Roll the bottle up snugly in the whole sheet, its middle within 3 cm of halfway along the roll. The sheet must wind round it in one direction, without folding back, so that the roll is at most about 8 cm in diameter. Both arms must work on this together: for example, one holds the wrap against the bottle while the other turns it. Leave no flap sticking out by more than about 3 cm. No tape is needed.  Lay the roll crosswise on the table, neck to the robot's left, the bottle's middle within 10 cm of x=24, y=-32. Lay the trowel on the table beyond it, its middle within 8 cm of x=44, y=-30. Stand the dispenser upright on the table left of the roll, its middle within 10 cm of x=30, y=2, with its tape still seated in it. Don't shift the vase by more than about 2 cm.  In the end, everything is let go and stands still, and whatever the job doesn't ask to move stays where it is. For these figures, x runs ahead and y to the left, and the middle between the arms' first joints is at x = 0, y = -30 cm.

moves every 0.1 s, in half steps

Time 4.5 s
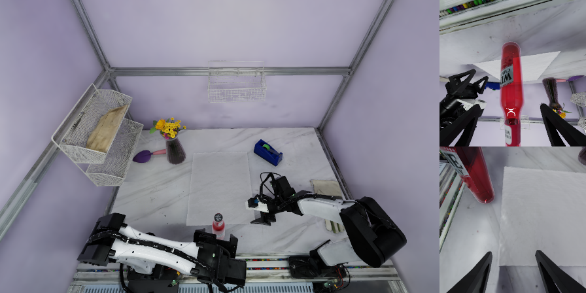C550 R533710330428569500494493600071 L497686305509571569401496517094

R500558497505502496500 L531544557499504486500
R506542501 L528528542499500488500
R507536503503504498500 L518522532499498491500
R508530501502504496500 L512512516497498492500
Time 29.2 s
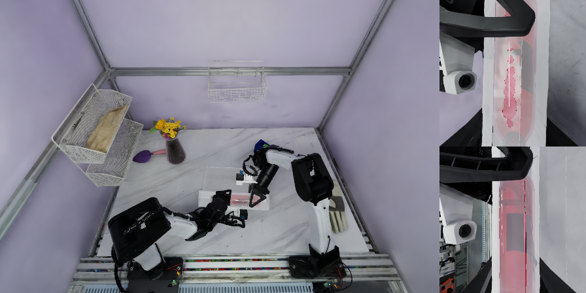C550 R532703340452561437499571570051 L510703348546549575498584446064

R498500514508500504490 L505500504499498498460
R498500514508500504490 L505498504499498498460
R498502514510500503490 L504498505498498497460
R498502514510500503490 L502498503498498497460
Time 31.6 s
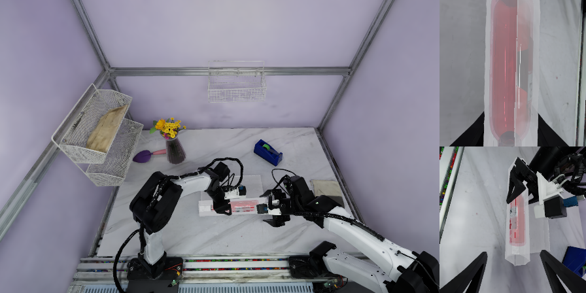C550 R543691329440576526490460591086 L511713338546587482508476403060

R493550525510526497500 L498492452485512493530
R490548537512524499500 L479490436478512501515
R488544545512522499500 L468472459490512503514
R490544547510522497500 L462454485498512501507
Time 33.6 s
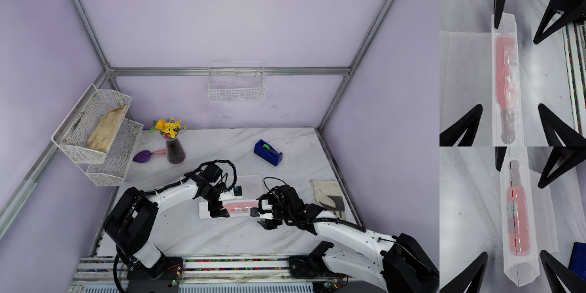C550 R541703332445576535498457590086 L508701336555583496502494400088

L501496502
L501496502
L501496502
L501496502
L501496502
L501496502
R472500540510496507500 L490492520519500499500
R445502581523496515500 L476488539539502499500
R455530564510496507495 L465482537557498501500
R475546533499498498495 L460476534569494500500
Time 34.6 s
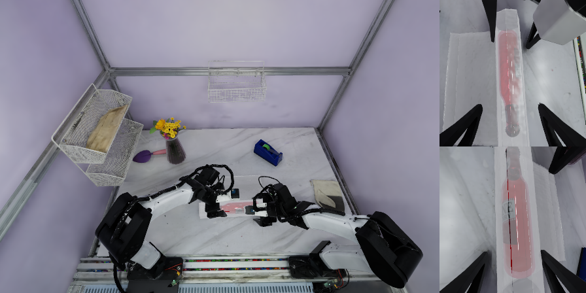C550 R537711337446577534496458591083 L504701337555583508501509400088

R485514516501498502479 L466478522570494498500
R487498512502498503481 L474480519568494498500
R492496499490498503472 L492486513555496497500
R497504485477496499481 L501490512545496497500
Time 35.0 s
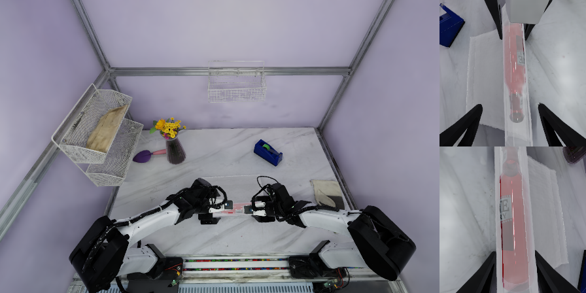C550 R536712338445577533496458591056 L498701335554578530502535406088

R503504456434496498488 L515494511528496497500
R509502427394494497492 L525498507513498498500
R507488424367494497492 L537496517509496496500
R504478420355496501492 L545500524508494494500
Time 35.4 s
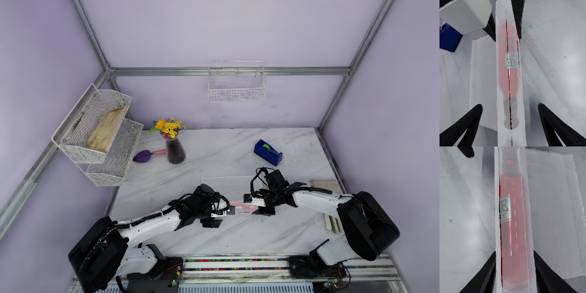C550 R536711340447585504496494600053 L501703333553578534499540408088

R502474424354496502490 L551500530507494493500
R502470424354498502490 L556494533509494491500
R502480432371500502490 L568494540512498486500
R503490439387502500490 L575502539513502483500
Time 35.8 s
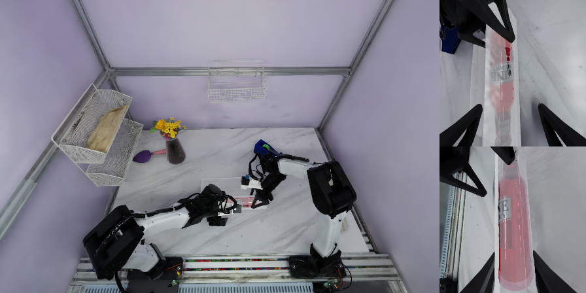C550 R536710343446575461497544590052 L507706337553577537501542409088

R504496450427502498517 L557524531505502489492
R503498470462500498517 L537534520499500496492
R512478482484498499522 L526516516499500496477
R522470496493496497511 L523500511501500494481
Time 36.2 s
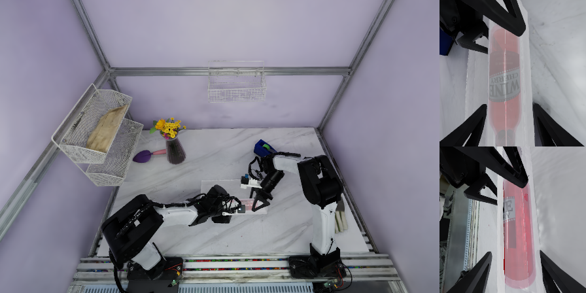C550 R536710341445566449497560580075 L511712339553577536501542409069

R550464525536494496512 L516500495489502495472
R576464551579492497507 L511506485476504498480
R583444546616498500500 L502508454433504499486
R573432539637500502500 L492512424392506501490
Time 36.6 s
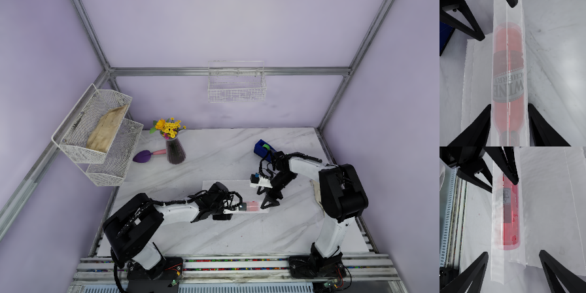C550 R546704344445580478498525597084 L512711339554580526500531405055

R525440528640510503500 L492498424366506498490
R486450532640520505500 L494488423352504496490
R450482524610520505500 L494482430352504496490
R432498522584520506500 L495476435356502495490
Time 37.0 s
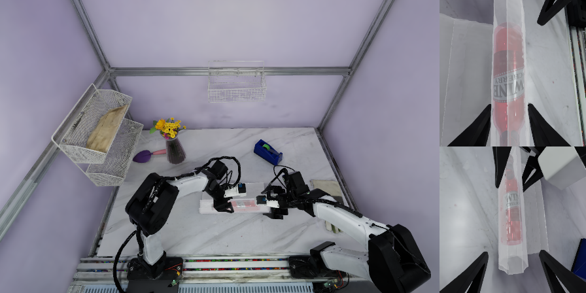C550 R545701338443577528498464593084 L513710339555581478502473404055

R431516528546512506500 L494482447380502495490
R434526525521502509500 L496484461400500495490
R459536525504502502500 L496492474440500496514
R478550511495502496500 L496500488470498499514
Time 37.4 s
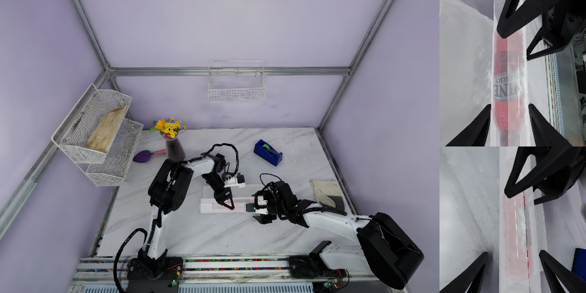C550 R537709339443575535497456590084 L513710340556567452502440420062

R490534503496502495479 L486490491488500501521
R495516504499502498479 L480476500496502501511
R501508494489500498470 L456468532540504501512
R503514480476500498481 L432460564584502501507
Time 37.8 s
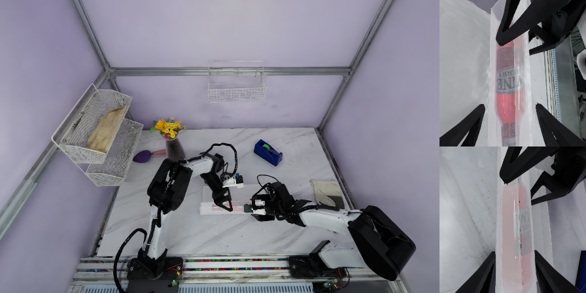C550 R536711339444576534496457590057 L510709341555570455502445417082

R510512449432496495486 L425438564624496501500
R514512416389494494490 L435422560646490501500
R511500420363494495490 L481430548651482497500
R507488421354496497490 L523442545647474495500
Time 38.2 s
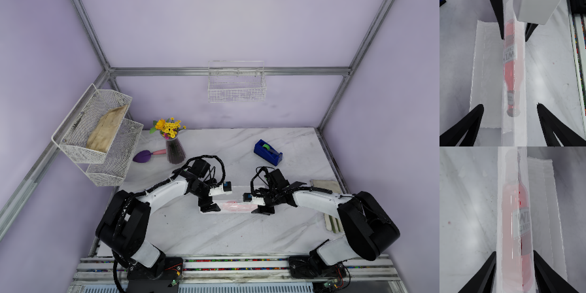C550 R536710341445584505497492600055 L499699340556583508503508400084

R510476411346496498490 L561480530615480496500
R513462399341496499490 L575504522585484495500
R508486433376498499490 L552514514543492498500
R501510470408500500490 L522518499513498501500
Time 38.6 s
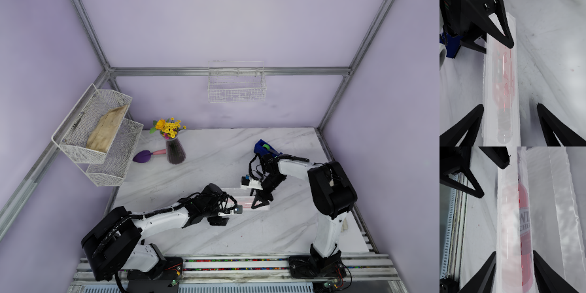C550 R535709343445575462497544590055 L508704335555576535499542409084

R501514470436502497490 L504506505
R503514463456500497490 L499504506
R505514459470498497490 L499504506
R506514461475496496490 L499504506
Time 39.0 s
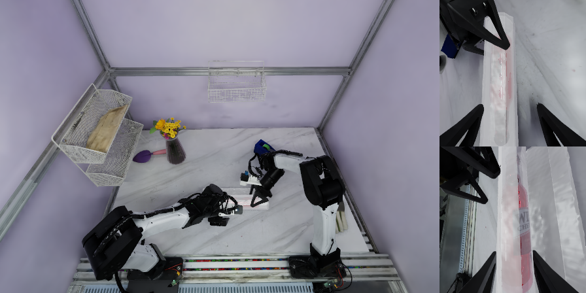C550 R535709344444569453498555583055 L508704335555576535499542409084

R506514461475496496490 L499502506
R507514463478496496490 L502502506
R507514465480496497490 L502502506
R508514470485496496490 L502500506
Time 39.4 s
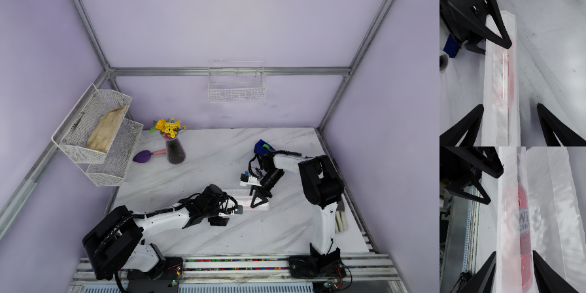C550 R534709343444566451498558581055 L508704335555576535500542409084

R507514473485496496490 L499500506
R507514473485496496490 L499500506
R507514475486496495490
R506514478489496495490
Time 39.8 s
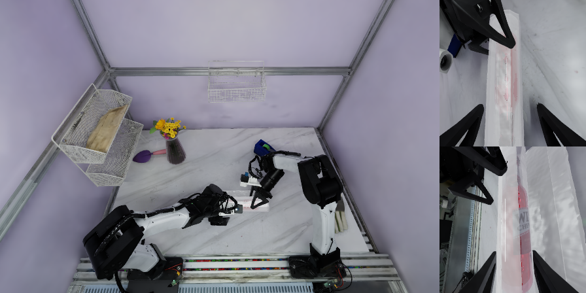C550 R534709341443565449498561579055 L508704336555575536501542409084

R508514480491496494490
R507514483493496493490
R507514483493496493490
R507514483493496493490
R508514484494498495490
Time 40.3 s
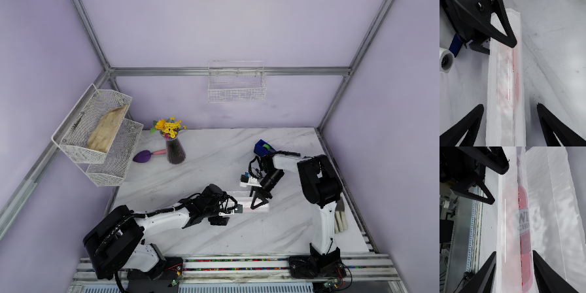C550 R534709341443564448497562579055 L508704336555575536501542409084

R508514484495496494490
R508514487495496494490
R509514489497496492490
R509514489497496492490
R509514489497496492490
R507514490497496492490
R509514491497496492490
R509514491497498492490
R509514491497498492490
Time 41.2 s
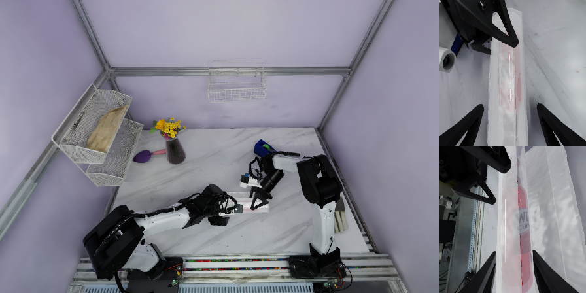C550 R534709340443562447497563578055 L508704336555575536501542409084

R509514491500498493490
R508514494500496493490
R508514494500496493490
R509512496500496493490
R508512497500496493490
R508512497500496493490
R508512497500496493490
R508512497501496492490
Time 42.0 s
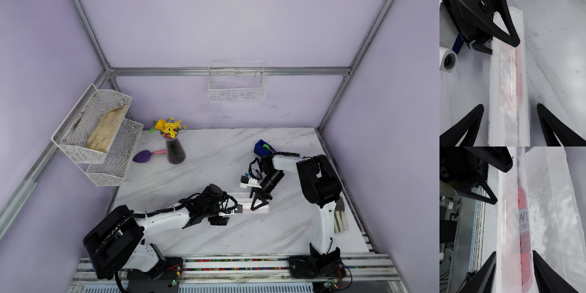C550 R534709339442561446497564577055 L508704336555575536501542409084

R509512499501496492490
R509512499501498492490
R509512499501498492490
R509512499501498492490
R509512499501496492490 L523504515505500494500
R507512500503498493490 L546508533509498489500
R510508497501496492515 L543528528505500494500
R514502495500496493515 L531534519500500500500
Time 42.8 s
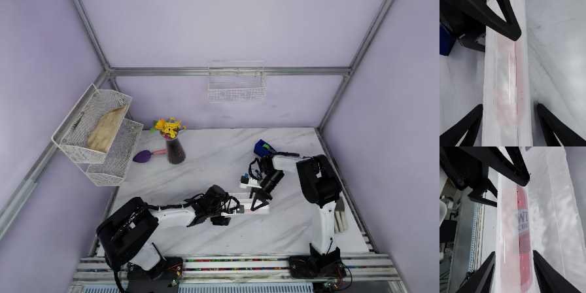C550 R535710339444562446497564577063 L510711338553577535501541409084

R521490502504496492520 L525508514502500496478
R525472517509498496511 L525488514505500494478
R553466546552496497512 L521482505495502494470
R578462574594494496507 L516486495486502495480
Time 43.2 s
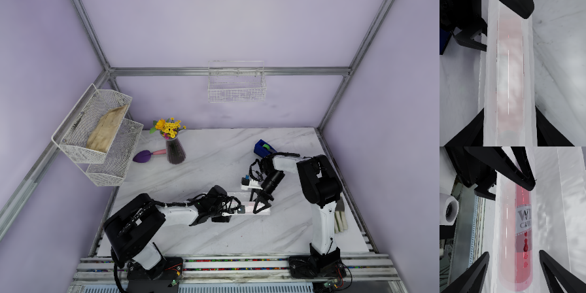C550 R538709338447566448495560580082 L511713339552578534500540408058

R589442579634500497500 L509492469452504498485
R575422579657506505500 L505496442417506498489
R520416565660514510500 L505488439395506495490
R475416565659522516500 L507480438384506493490
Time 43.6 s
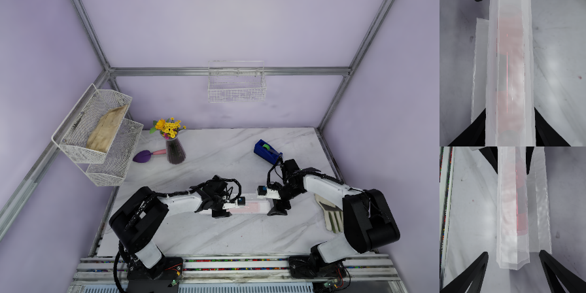C550 R551705338448586500496497600084 L511713338552585510502510401055

R438442557628522516500 L508474443384506490491
R420458550602522518500 L509468447389504489490
R414472552562512522500 L510472456407504488490
R417488538532500524500 L513478466423502489490
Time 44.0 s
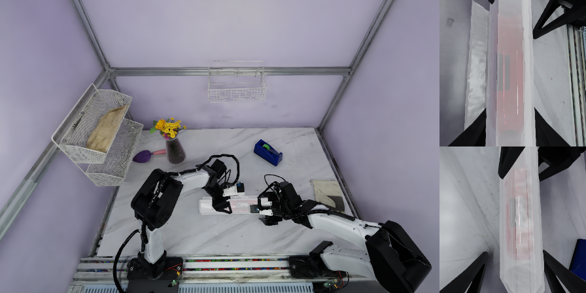C550 R542709338450579536497456590084 L511712339553581473503467406054

R436502524508496519500 L514480482454500491515
R456516507497494512500 L516480495480500492515
R470502499495494511478 L505466496495502494521
R480492500498498511478 L494454502501504494511
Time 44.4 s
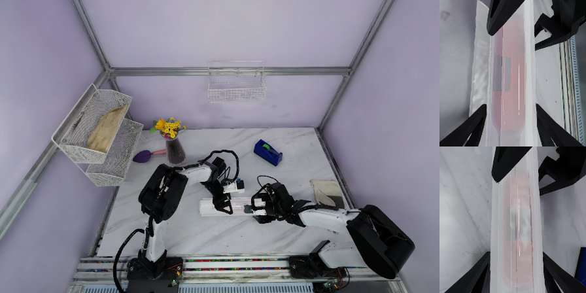C550 R538713340448577536495455589070 L511712339554577466504458409075

R500500500500500500488 L500500500500500500506
R500500500 L500500500
L503500498
L501498494
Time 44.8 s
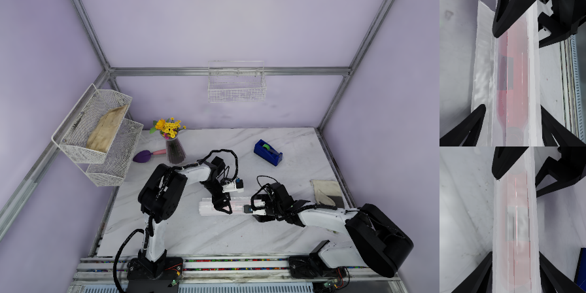C550 R537713340448577536495455589065 L511712340554577467504458409078

L503498493
L503498493
L501498492
L501498494
R499490498496500505500 L502476496498502497500
R496484501495498511500 L504452499497502492500
R494484502495498511500 L480438502515502494506
R492484499495498511500 L456426507534504493506
R492484499497498510500 L457436506533504494500
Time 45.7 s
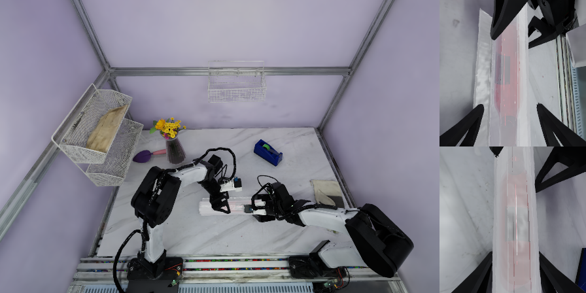C550 R538713340447577535496456590065 L507706340555579472503464407083

R492484499499498508500 L471460508524504495500
R492484499499498508500 L492488506512504499500
R490484500499498508500 L494502499
R490484500499498508500 L496500501
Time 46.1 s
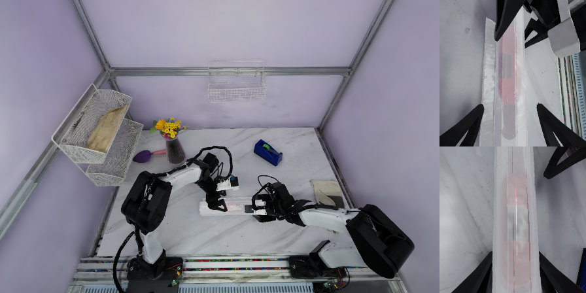C550 R538713339447577534496457590065 L505703340556580477502471404083

R491486501500498507500 L498496501
R490486503502498506500 L498496501
R491488504502498506500 L498496501
R490488507504498505500 L500496500
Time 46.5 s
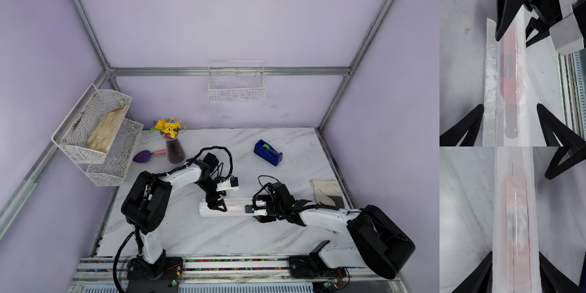C550 R538713339446578533496459591065 L505703340555580477501471404083

R490488507504500505500 L500496500
R491488509505500504500 L500496500
R491488509505500504500
R493488510
R493488510
R493484510504500505486 L480486524486458505500
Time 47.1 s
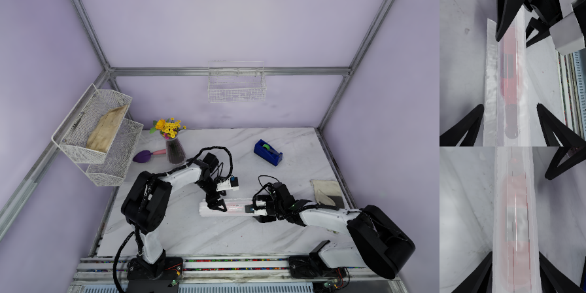C550 R538713339446577532496459591063 L505703341556580477502471404083

R490480510505500506486 L462476547473416510500
R493486500494500505484 L440470568473392510500
R496496488482498503488 L431470579479384508500
R501494464447496501489 L422480586489384508500
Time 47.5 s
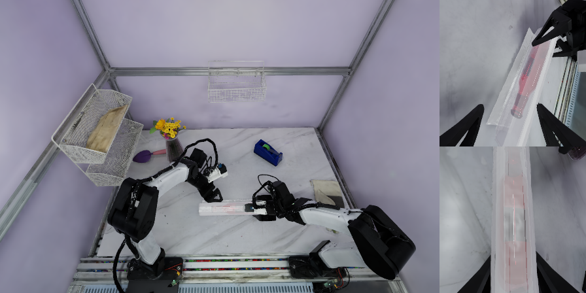C550 R537712338446579528496465593056 L495698349558581497547463420083

R505494442414494500489 L413488595496382508500
R501484447394496503490 L404496596504380505500
R496476451385496504490 L398500598511380502500
R494472457385496504490 L395500593516380498500
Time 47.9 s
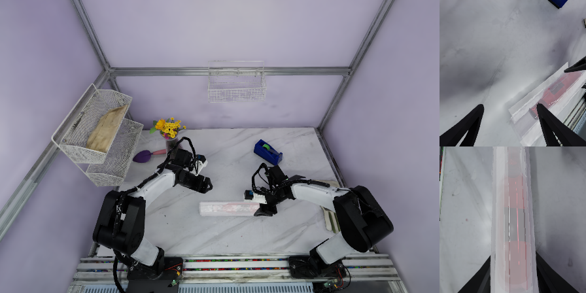C550 R538710337447584490499511599056 L480698360547584528585466459083

R495470459386496506490 L395496593520380493500
R495478466403496506490 L396494588522380486492
R497484475419498507490 L395490583526380481492
R499490481452498505514 L397488577528380475491
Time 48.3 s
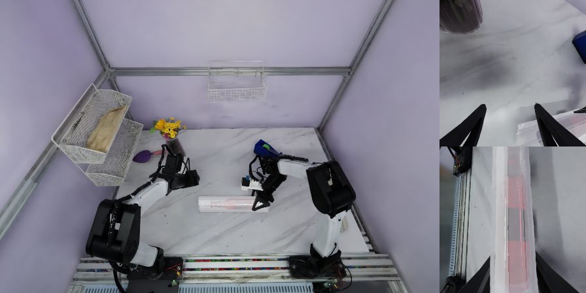C550 R536710341446574460500547588057 L464701368526581553593464509075

R502494489478498504514 L398482574532382469500
R512480486490496503520 L400478570537384463493
R525472487494494499511 L400474567541384461495
R535458494495494496516 L401474564544388456493
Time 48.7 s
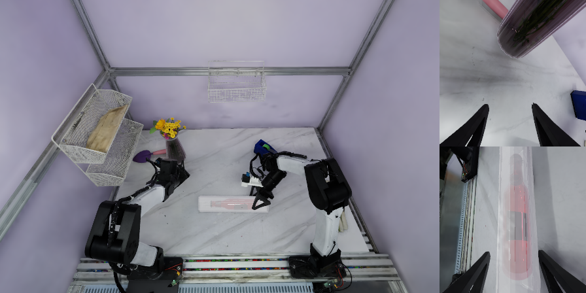C550 R536707343444571458498550587080 L450701375503572570569448550067

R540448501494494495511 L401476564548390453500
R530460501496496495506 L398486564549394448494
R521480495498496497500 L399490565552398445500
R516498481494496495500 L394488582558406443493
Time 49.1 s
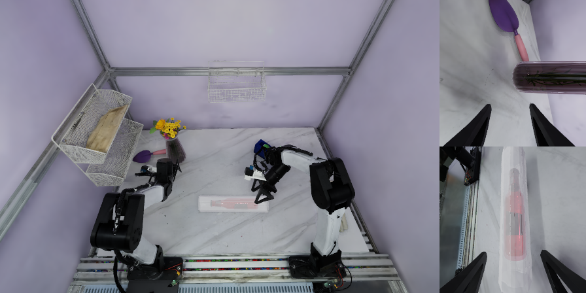C550 R538701347442571461499547588088 L436702383481561577525427563060

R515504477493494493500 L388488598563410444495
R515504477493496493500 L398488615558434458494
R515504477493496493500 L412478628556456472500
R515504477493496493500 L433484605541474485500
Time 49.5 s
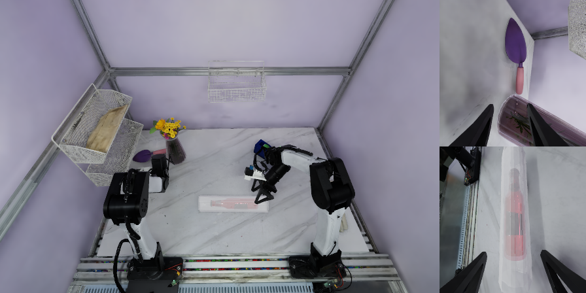C550 R538701347442571461499547588088 L420705397466551579491414551053

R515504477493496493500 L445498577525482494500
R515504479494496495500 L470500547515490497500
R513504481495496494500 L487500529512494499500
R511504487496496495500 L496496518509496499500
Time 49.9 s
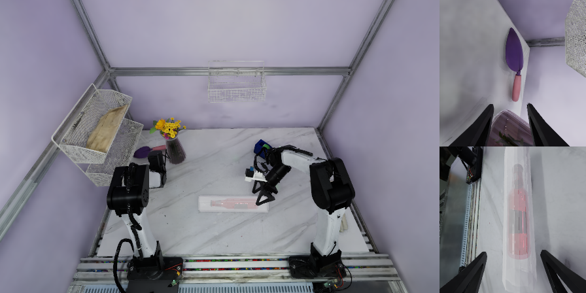C550 R539701345444571458498550587088 L415706403463547580487412546053

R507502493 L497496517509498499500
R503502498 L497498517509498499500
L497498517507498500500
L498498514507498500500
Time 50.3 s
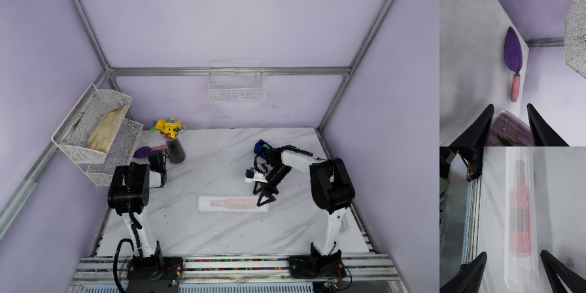C550 R540701345445572457498550586088 L415706404463546581486411544053

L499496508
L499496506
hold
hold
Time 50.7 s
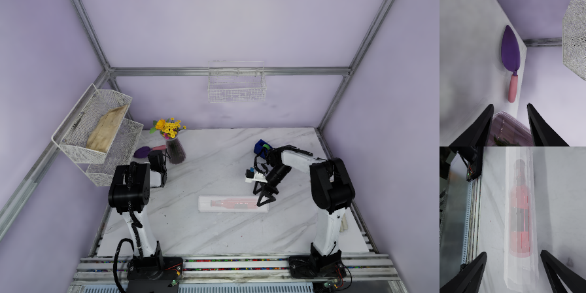C550 R540701345445572457498550586088 L415705405462544582486410542053

hold
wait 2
R510486500497500500500 L494512509493504497500
R523474501494498499500 L491522521489508495500
R535470569514518495500 L481530536486510491491
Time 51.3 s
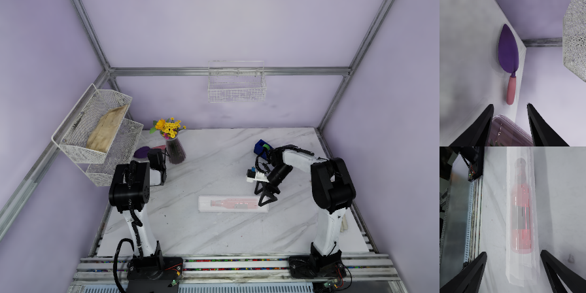C550 R542700345445571457499551586088 L414705408463544582485410542051

R540472637537540490500 L475538540483512490491
R549468677550552491500 L470538544484510492488
R556462687555556490500 L468536545488508494493
R561452690559556492505 L475536540490508497492
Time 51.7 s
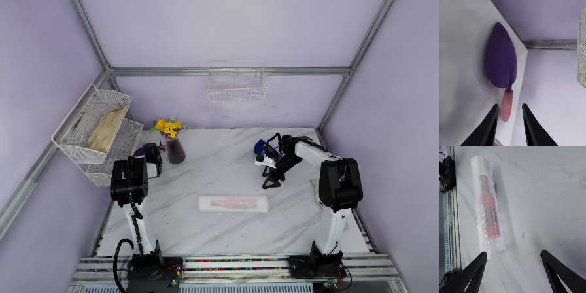C550 R551696367441580485522533592089 L407708417465547581482412543037

R566446694561556493505 L481534536492506499495
R574444691560556494500 L487532527493506500500
R581444693558556495500 L492530523493506500500
R577454671545554497500 L493526515493506500500
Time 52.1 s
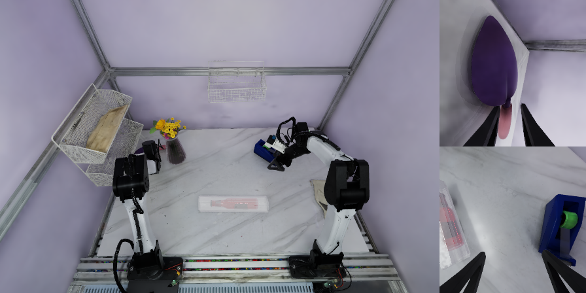C550 R563690391445581520548510587093 L404711423465547581482412544034

R572470651534550500500 L494522512493506500500
R554492616521538502500 L495520506494506499482
R543510590512530503500 L499518506494504499482
R523510562508518501500 L501518502494504499475
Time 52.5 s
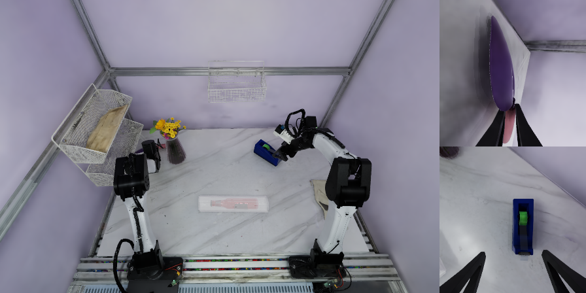C550 R572689404451579536563504578093 L403712425465547581482412544011

R510504545510508500500 L503514500494504499484
R501496536510504500500 L503514498494504499500
R500496534510502500500 L504522492492504499500
R500496534510502500500 L503514488492504499500
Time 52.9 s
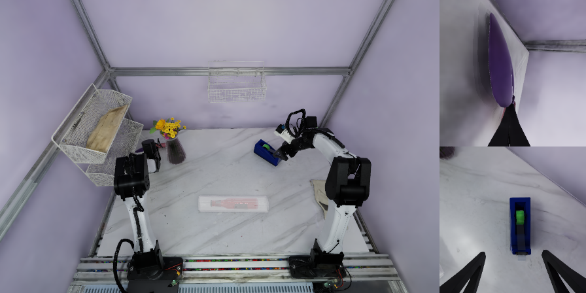C550 R572689405451579537564504577093 L403712426465546581483411543000

R500496534510502500500 L505508484492504499500
R500498534510502500500 L505498476492506499500
R500498534510502500500 L505486469494506499500
R501498529510502500500 L501480464496504501500
